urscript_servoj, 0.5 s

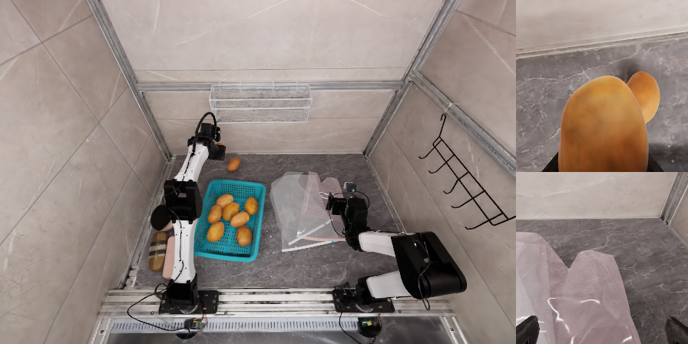R joints 7 82 18 45 14 2, 374 -300 122, 94 -13 -32, -12 -99 5, 92. L joints -4 138 133 -50 2 3, 603 256 150, 57 -7 -82, -14 -99 -1, 50. Camera -128 60 879, 65 0 -76, -1 -100 -1
servoj([0.1257, 1.4352, 0.3190, 0.7832, 0.2503, 0.0432]) # right
rq_move(0) # right
servoj([-0.0701, 2.4078, 2.3207, -0.8787, 0.0318, 0.0582]) # left
rq_move(118) # left

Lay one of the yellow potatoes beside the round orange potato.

servoj([-0.0532, 2.6357, 2.5334, -0.8483, 0.0095, 0.0019]) # left
rq_move(132) # left
